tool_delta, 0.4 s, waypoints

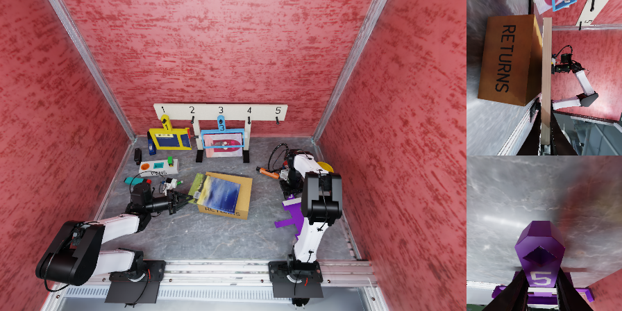R 269 828 430, 4 99 -16, 97 0 23, 34. L -179 741 371, 94 18 30, 17 -98 7, 11. Camera 881, 0 77 63, 100 0 0

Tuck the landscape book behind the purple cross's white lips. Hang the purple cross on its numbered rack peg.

R499500498501499500466 L501507500498500502489
